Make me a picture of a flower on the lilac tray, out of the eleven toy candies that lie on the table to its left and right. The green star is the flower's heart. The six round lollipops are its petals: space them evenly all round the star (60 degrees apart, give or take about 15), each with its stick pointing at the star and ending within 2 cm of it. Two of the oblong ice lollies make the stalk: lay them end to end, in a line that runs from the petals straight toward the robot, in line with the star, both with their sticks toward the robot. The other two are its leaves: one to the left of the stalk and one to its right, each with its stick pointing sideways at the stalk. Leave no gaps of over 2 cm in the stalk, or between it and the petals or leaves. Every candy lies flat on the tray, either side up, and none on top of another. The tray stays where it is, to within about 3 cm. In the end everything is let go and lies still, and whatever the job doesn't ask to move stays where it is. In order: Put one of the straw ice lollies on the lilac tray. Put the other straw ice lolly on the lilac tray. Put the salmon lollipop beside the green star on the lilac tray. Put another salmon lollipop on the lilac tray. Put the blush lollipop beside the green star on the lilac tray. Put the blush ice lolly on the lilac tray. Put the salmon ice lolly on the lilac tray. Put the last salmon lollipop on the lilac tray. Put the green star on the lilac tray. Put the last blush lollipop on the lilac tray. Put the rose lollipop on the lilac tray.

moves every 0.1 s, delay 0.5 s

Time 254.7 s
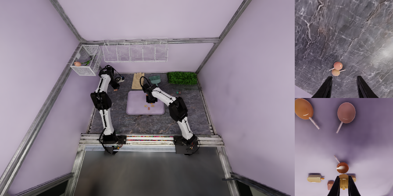C564 R504704338501600499600499503015 L411697381498599513564511424040

R491486500505501503500 L496507509502496499500
R491488501505500503500 L496510509501496499500
R491490501504500502500 L496512509501495499500
R491490501504500502500 L497511509502496499500
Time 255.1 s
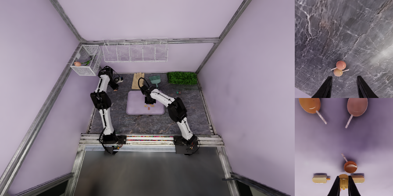C564 R501706336501600500600499501015 L408700382498599511566510426040

R493490501504500502500 L499507508502497499500
R493489501504500502500 L500504507
R494489500503499501500 L500505505
R495490499503499501500 L501505505
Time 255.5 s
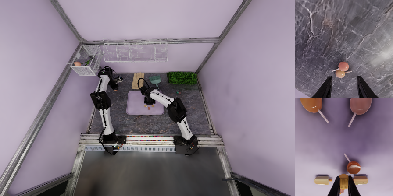C564 R500706336500600501600500499015 L406702382498599512568510428040

R495489499503499501500 L501505504
R496490500503499501500 L501504504
R498490502 L501503504
R500490503 L501500503
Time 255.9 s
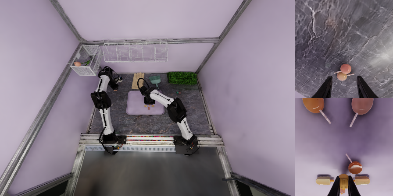C564 R499706336499600502600501498015 L406703383497599513570511429040

R500490503 L501498502
R499491503 L501497501
R499492503 L500497501
R499494502 L500497501
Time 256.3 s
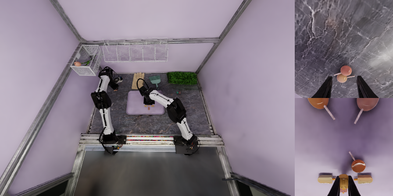C564 R498706335499600502600501499015 L406704384497599512571511430040

R499497501 L500497501
hold
hold
hold
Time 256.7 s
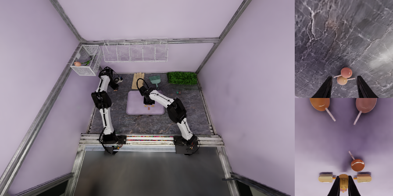C564 R498705335499600503600501499015 L406705384498599513571510430040

R500505500 L500505498498498500500
R500510500499500499500 L500511498497495499500
R500514499 L501516497497496499500
R501517499497500498500 L501521495495497499500
